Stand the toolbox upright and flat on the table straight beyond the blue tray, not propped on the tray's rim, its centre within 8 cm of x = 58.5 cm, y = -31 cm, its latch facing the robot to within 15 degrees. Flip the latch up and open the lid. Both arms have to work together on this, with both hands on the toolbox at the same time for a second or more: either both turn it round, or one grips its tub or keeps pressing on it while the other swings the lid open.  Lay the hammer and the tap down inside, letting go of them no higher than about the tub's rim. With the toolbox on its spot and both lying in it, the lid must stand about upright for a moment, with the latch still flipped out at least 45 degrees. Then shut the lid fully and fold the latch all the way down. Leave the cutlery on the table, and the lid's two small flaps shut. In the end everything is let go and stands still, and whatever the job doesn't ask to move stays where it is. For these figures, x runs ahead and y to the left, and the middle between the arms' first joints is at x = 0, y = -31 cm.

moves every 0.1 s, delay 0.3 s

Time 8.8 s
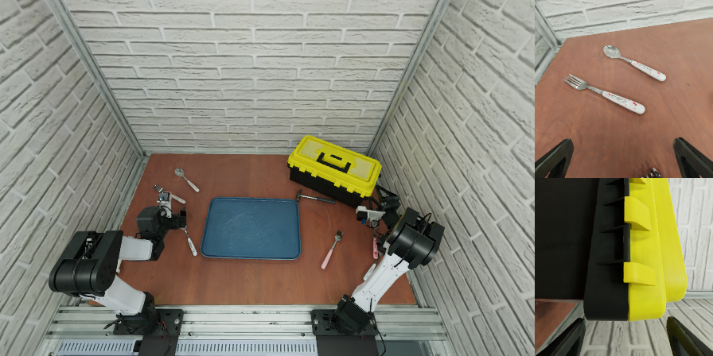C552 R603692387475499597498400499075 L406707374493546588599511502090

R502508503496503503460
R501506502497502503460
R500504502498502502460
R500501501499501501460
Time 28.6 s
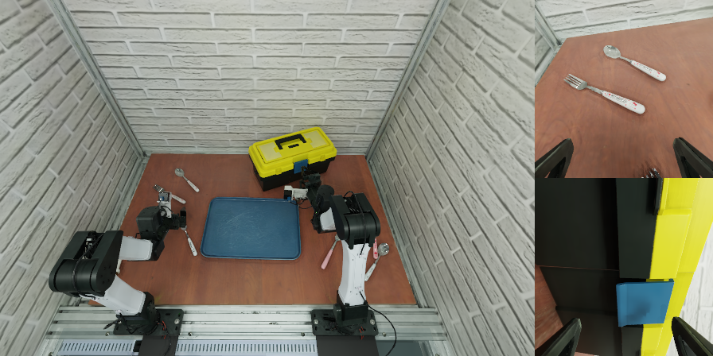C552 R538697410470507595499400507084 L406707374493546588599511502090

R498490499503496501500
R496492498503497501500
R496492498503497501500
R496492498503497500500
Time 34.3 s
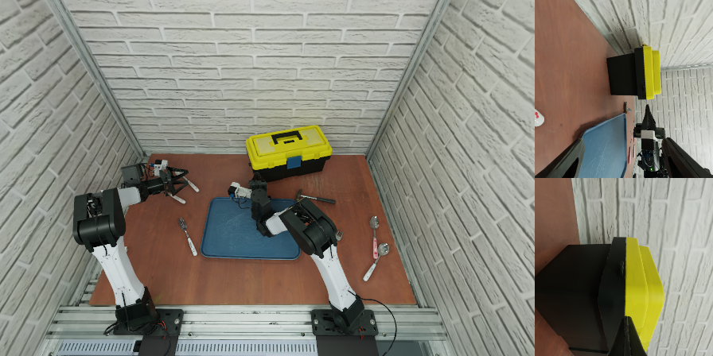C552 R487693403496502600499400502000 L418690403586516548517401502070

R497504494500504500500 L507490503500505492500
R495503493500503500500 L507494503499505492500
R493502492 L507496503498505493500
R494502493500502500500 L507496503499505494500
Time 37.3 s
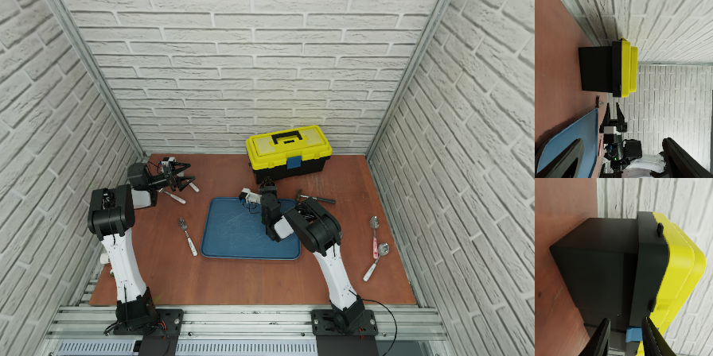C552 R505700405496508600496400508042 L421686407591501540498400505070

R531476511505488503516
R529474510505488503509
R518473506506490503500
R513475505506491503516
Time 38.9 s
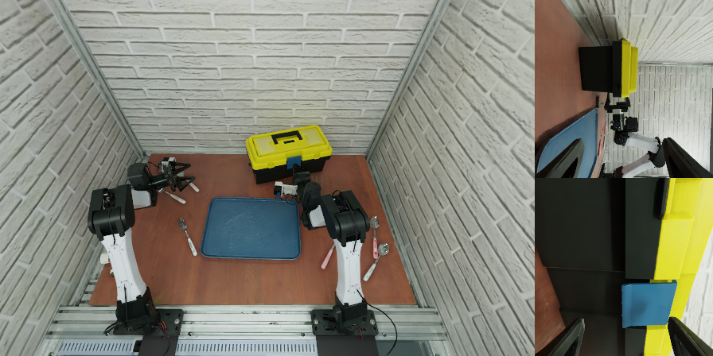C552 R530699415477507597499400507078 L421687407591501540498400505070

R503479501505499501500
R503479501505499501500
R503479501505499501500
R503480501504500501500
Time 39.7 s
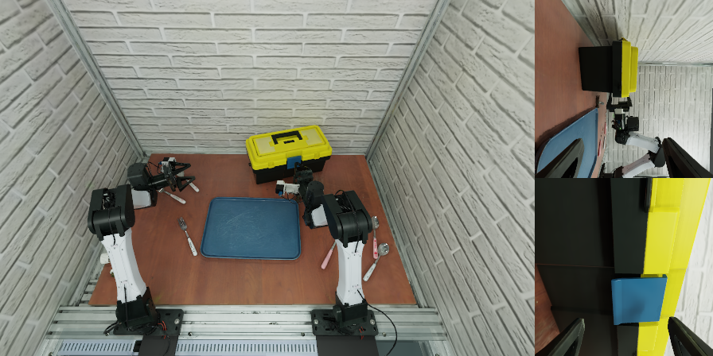C552 R531695415475504597500400504078 L421687407591501540498400505070

R500502501
R500502501
R500502501
R500502501
R500502501
R500503500
R500503500
R500503500
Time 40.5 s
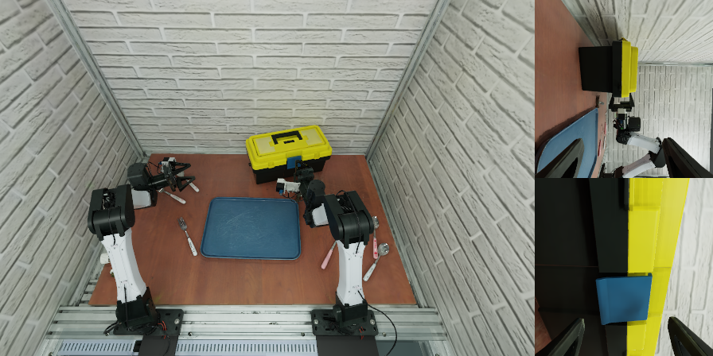C552 R531693415475502597500400502078 L421687407591501540498400505070

R500503500
R500503500
R500503500
R500503500
R500503500
R500503500
R498503508
R496503514
R495503518
R496510512
R496515509496500499500
R497515508496500499500
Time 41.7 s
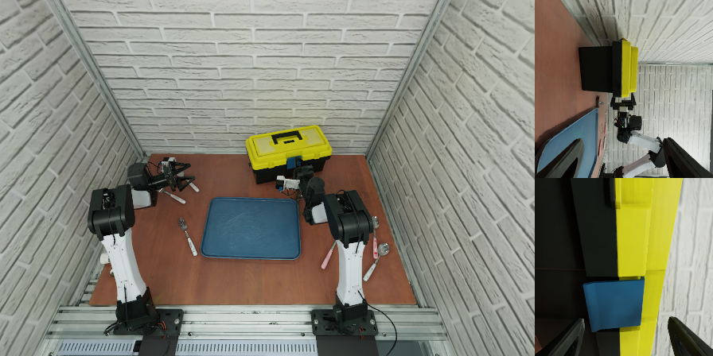C552 R530690419475499597501400499078 L421687407591501540498400505071

R497514510496500499500
R497513511497500499500
R497512511497501499500
R497511511498501499500
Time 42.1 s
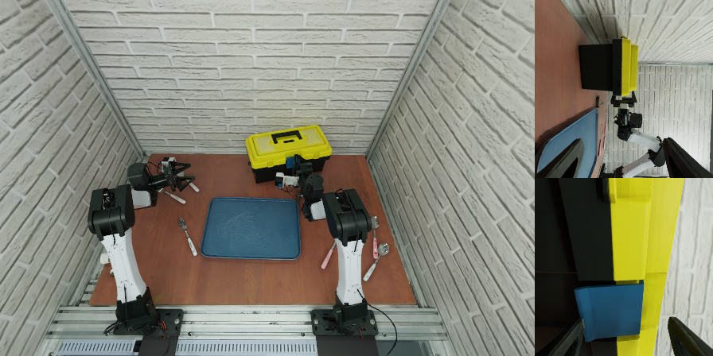C552 R529691421475500597501400501078 L421687407591501540498400505071

R499512510497502498500
R500512507498502498500
R501512504497502498500
R502511503498502498500
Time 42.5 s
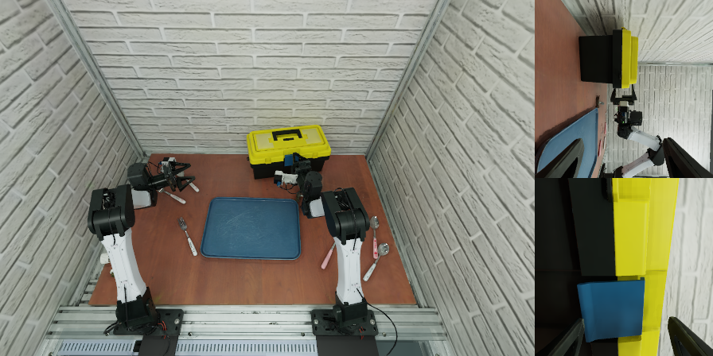C552 R528691424474500596501400501078 L421687407591501540498400505071

R502511503498502498500
R502511503498502498460
R502511502498502498460
R502504501500502499460
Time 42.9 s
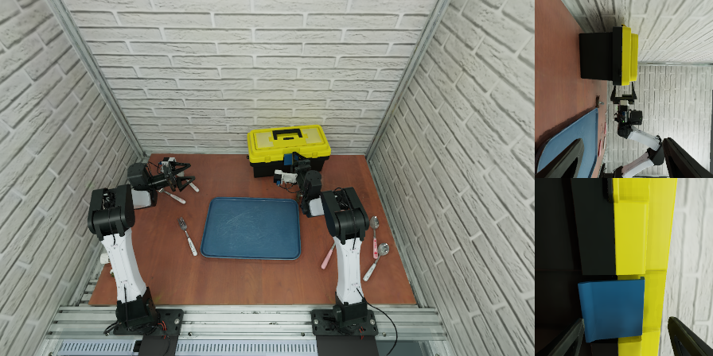C552 R528692425474502596501400502069 L421687407591501540498400505071

R501506500498501499460
R501508499497500499471
R499507498498499500493
R498502498
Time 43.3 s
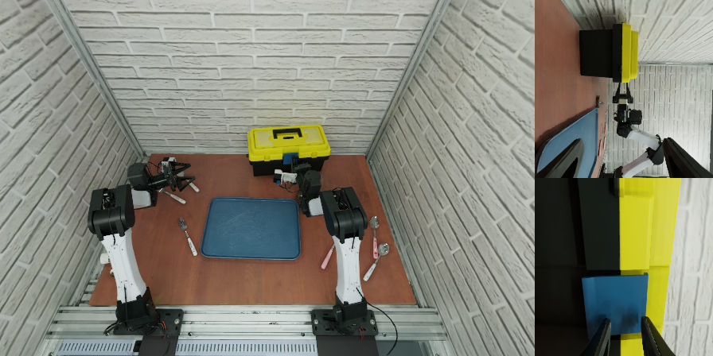C552 R529692426476501597500400501008 L421687407591501540498400505071

R498500498
R498499498
R499499498
R499499498
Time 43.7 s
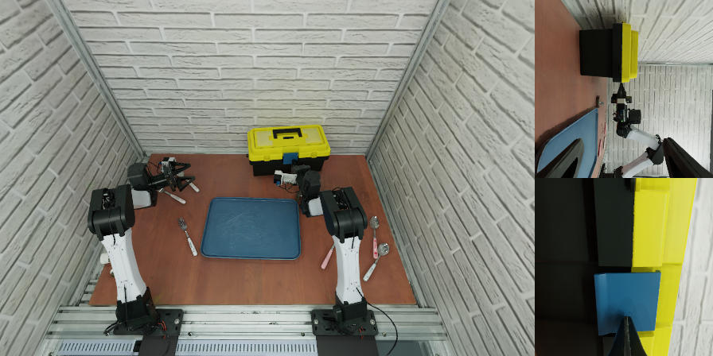C552 R529694426476504597499400504000 L421687407591501540498400505071

R499499498
R499499498
R499499499
R500498499
R500497500
R500498500
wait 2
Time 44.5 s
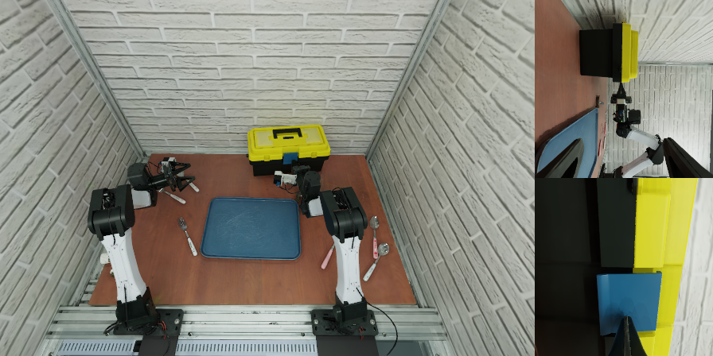C552 R529694425476503597499400503000 L421687407591501540498400505071

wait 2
R501499493500500500540
R502499486500500500540
R491498486500503500540
R481488491502506500537
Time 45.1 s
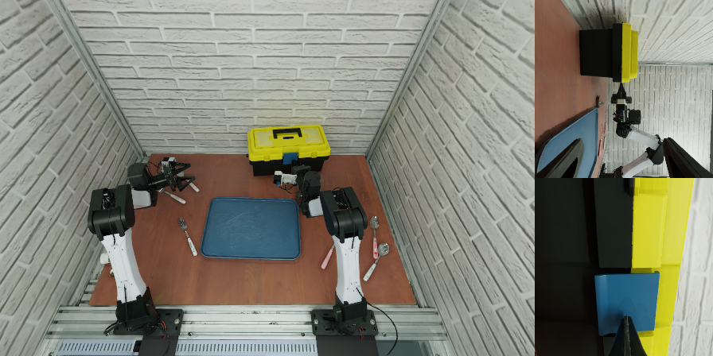C552 R529694425476503597500400503015 L421687407591501540498400505071

R471477496505508500530
R468477496505509501512
R473476499505512501500
R478476502505513501500
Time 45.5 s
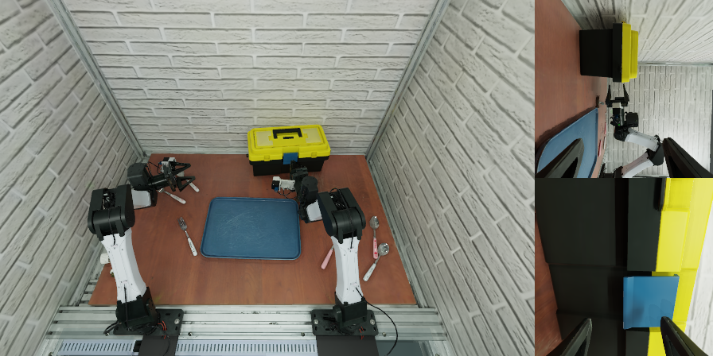C552 R521699420477508597499400507076 L421687407591501540498400505071

R488479504504511501500
R493486509502510500500
R495492514500509499500
R496494514500507499500
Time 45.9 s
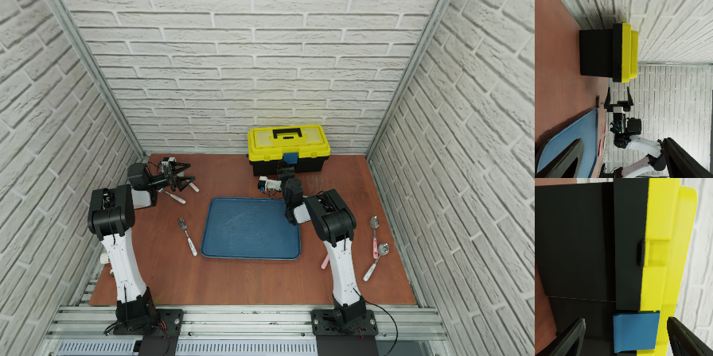C552 R512695419484503599500400503076 L421687407591501540498400505071

R495501513499505499500
R497507512497503498500
R498507513497502498500
R498505511498502498500
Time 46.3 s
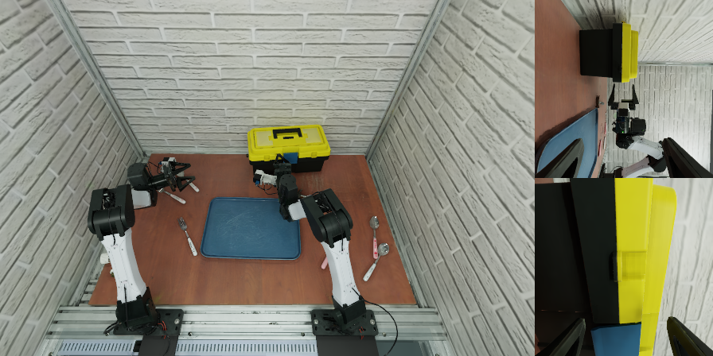C552 R511691422489500599501400500076 L421687407591501540498400505071

R499503510
R500503511
R500503512498502498500
R500502513
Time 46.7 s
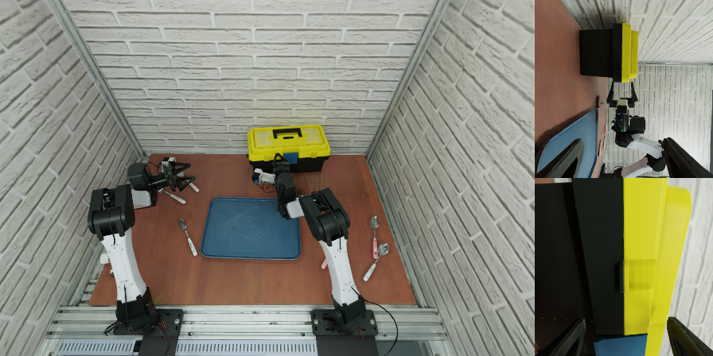C552 R511692425490501599501400501076 L421687407591501540498400505071

R500502510
R500503507
R501504504
R501503504
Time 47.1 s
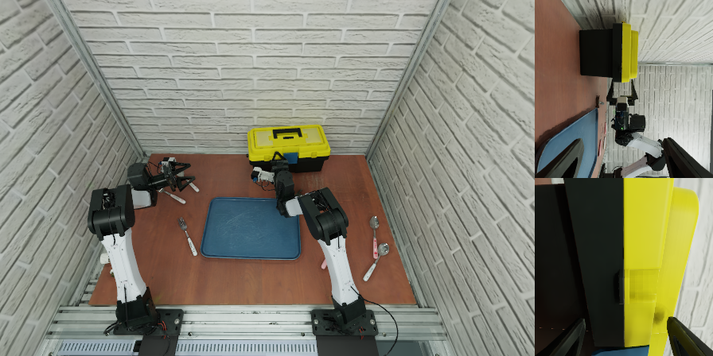C552 R510692427490501599501400501076 L421687407591501540498400505071

R501502504
R501502504
R502502504
R502502502
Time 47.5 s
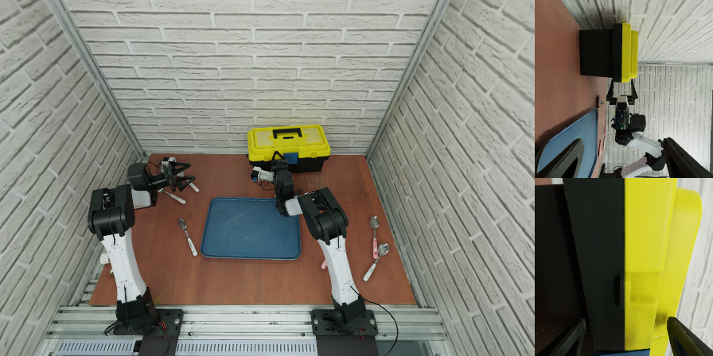C552 R509693427490502599500400502076 L421687407591501540498400505071

R502501501
hold
hold
hold
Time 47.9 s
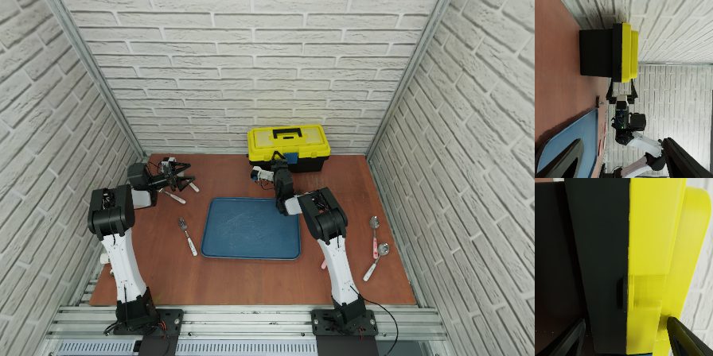C552 R510693428491503600499400503076 L421687407591501540498400505071

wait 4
R499499502
R499499503
R499499503
R500502501
R500504501499500500460
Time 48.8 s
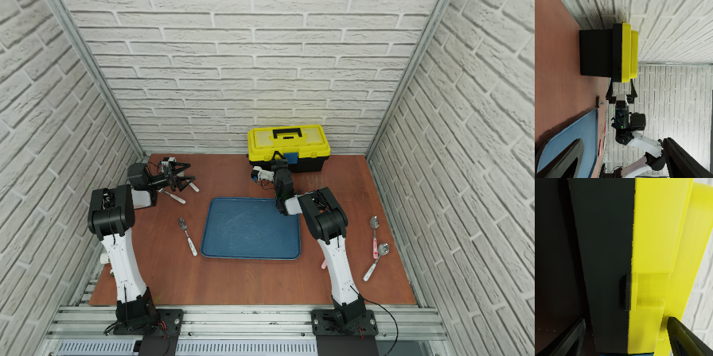C552 R510692429491502600499400502076 L421687407591501540498400505071

R500503501499500500460
R500504500499500500460
R500502500500500500460
R500502500500500500460
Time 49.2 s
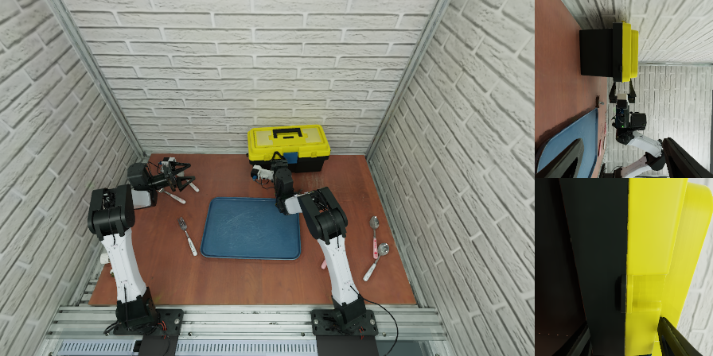C552 R510693429491503600499400502053 L421687407591501540498400505071

R500502500500500500460
hold
hold
hold
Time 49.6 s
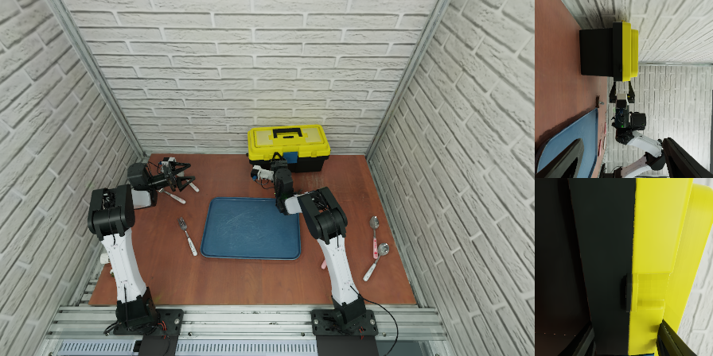C552 R510693429491502600499400502053 L421687407591501540498400505071

hold
R490501497
R480502494499501500490
R469502488499502500490
R459502482499503500490
R452501475
R448501472499500500490
R447501469499499500490
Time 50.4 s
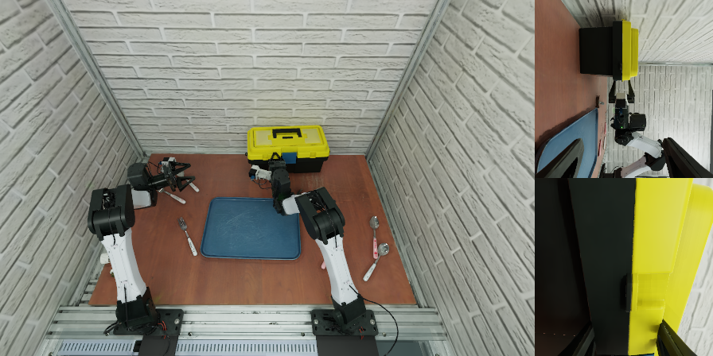C552 R505693427497502600499400502053 L421687407591501540498400505071

R449500468499499500490
R451500466499499500490
R453500465499500500490
R454499464
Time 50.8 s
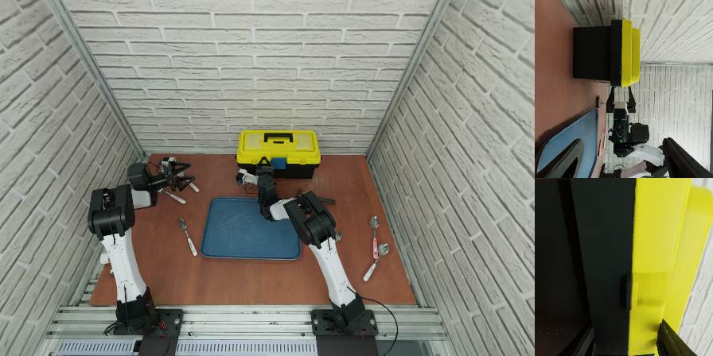C552 R492693419500502600499400502053 L421687407591501540498400505071

R457499465499500500490
R466499473
R471499476
R475499479
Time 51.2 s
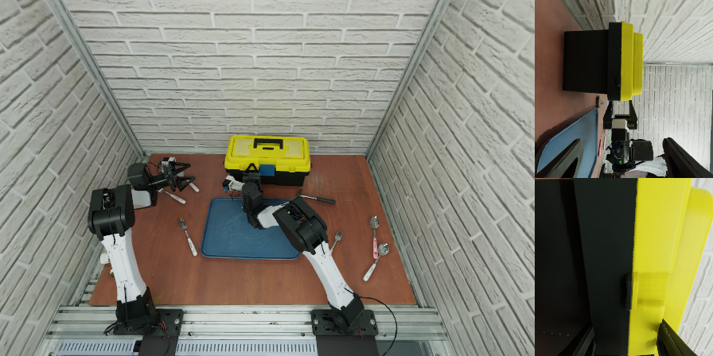C552 R482693411502502600498400502053 L421687407591501540498400505071

R476499479500499501490
R477499481
R478499481
R479499483
